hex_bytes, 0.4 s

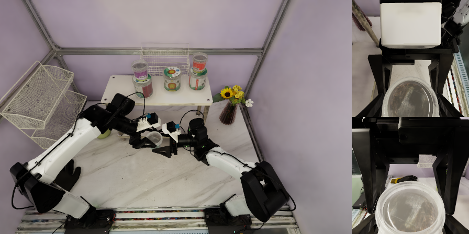R -76 618 373, -100 7 -2, -2 0 100, 77. L -83 589 373, 76 65 0, 1 -2 -100, 69. Camera 885, 1 77 64, 100 -1 0

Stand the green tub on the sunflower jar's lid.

7FD80480380080080028980080080080080080046F
